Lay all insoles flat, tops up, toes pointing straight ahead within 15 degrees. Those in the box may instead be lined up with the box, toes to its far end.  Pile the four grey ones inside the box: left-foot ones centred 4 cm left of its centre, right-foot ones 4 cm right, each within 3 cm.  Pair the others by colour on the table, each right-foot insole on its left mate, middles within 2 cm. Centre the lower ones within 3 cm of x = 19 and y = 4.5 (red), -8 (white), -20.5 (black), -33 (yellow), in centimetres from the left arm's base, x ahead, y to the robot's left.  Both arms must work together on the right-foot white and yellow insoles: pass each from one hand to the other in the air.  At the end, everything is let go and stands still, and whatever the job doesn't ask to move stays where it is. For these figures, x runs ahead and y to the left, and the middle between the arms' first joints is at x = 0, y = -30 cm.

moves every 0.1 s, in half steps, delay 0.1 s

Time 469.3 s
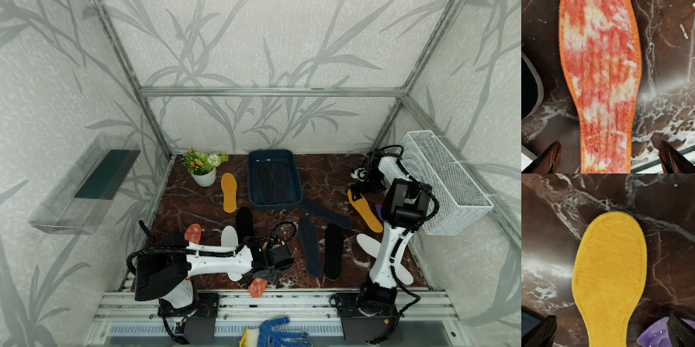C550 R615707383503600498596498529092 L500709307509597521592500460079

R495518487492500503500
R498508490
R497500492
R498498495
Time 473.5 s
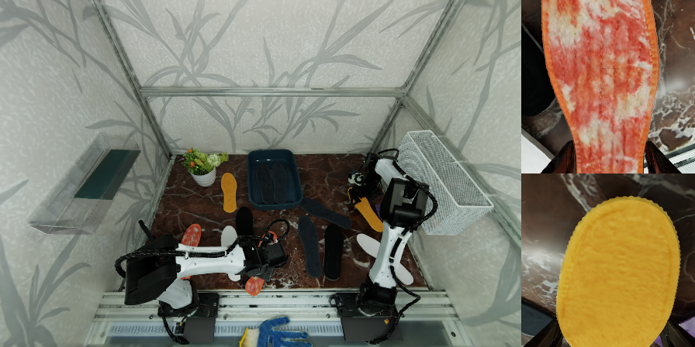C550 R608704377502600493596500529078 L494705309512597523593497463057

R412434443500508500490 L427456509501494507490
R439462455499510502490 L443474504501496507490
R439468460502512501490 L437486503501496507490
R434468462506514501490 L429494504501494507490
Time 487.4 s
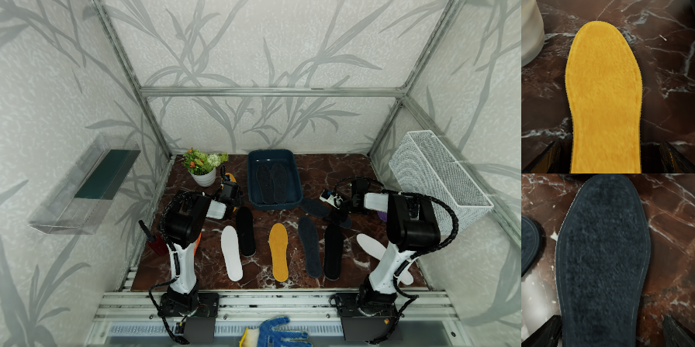C550 R573716371452582531551498586084 L458716394492568573599498513081

R500518482492500498462 L496524480492502503461
R503516488494500495479 L500522482490504502479
R505516489494500495485 L500522482491502500486
R513506491494500495485 L500504482491502500486
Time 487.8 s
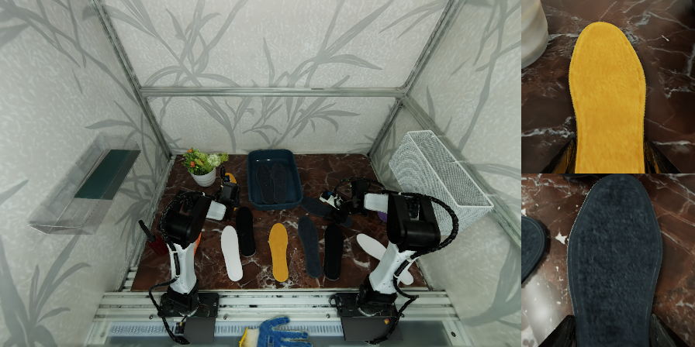C550 R572717370451582530551499586062 L458716394491567573599499513057

R520498494494502495485 L499484484490502502486
R527498495494500495490 L502460477491502500490
R532498498494502495490 L506436469493502501490
R525484499495502496490 L513416460496504500490
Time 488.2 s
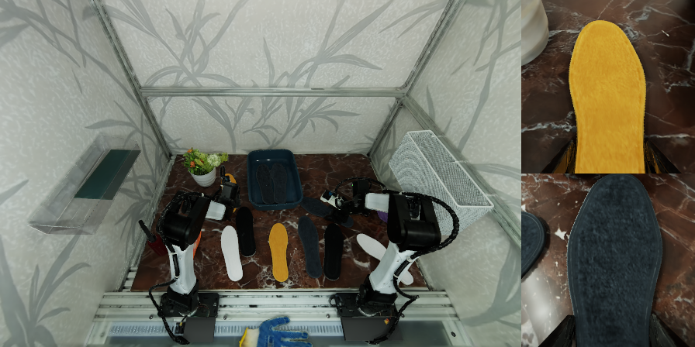C550 R575716370451582529550499586062 L458715390491571570599501512057

R515472496495502496490 L520400459
R508468497 L517402473509502495490
R521440508499504497490 L523402467512500494490
R533412518502510496490 L524406454512500497490
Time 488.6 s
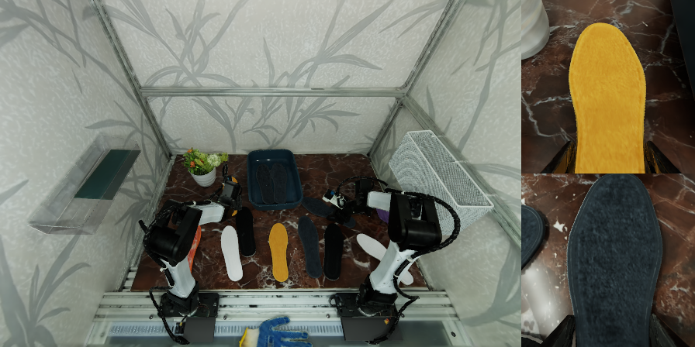C550 R576716369451583526551503586062 L461706382494574567600501507057

R534400525505512498490 L524414454512500497490
R525404523505512498490 L516420470515498496490
R512424512503512499490 L504434487515494496490
R506440505499512502490 L498446495514492498490
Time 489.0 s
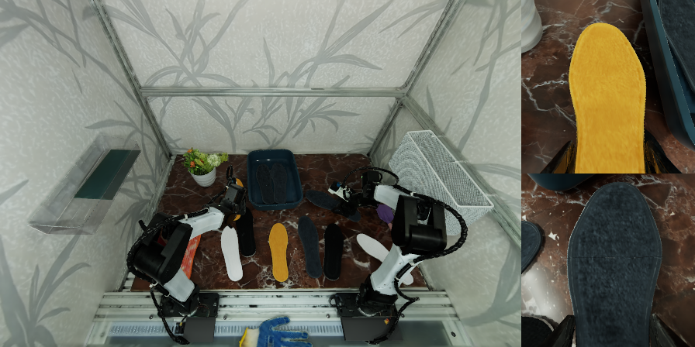C550 R580705373453583531555500584062 L467700374498574567600501502057

R508446506499512502490 L498446499514492498490
R508444511502512501490 L503442504517494497490
R509442513504510500490 L502440505518494495490
R509444513505510498490 L501440507518494495490
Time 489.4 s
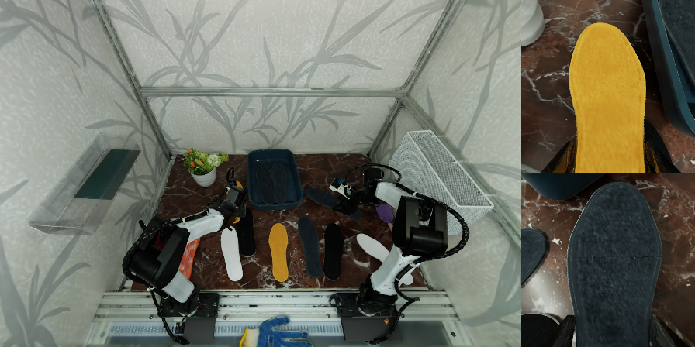C550 R581702373453583530557503582062 L467699371497575566600502502057

R509444513505510498490 L500442509518494495490
R509446513505510498490 L501442507518494495490
R508450511507508499490 L499444511518494495490
R508456511507508499490 L498446514518494495490
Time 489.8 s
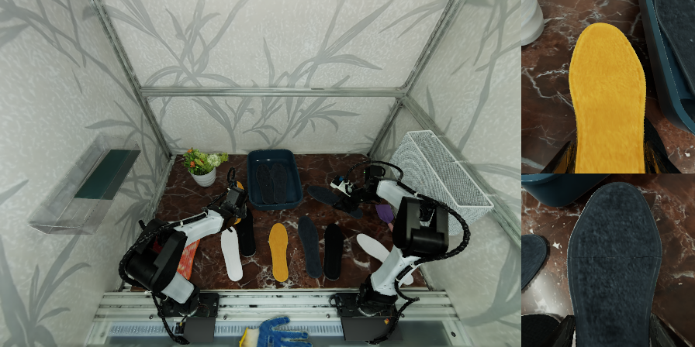C550 R581700374453583531559503581062 L468698369497575566600502502057

R507460508505506498490 L498448519518492495490
R507460508505506498490 L498448519518492495490
R505462507505506498490 L498448519518492495490
R506462510507506499490 L499448521519494493490
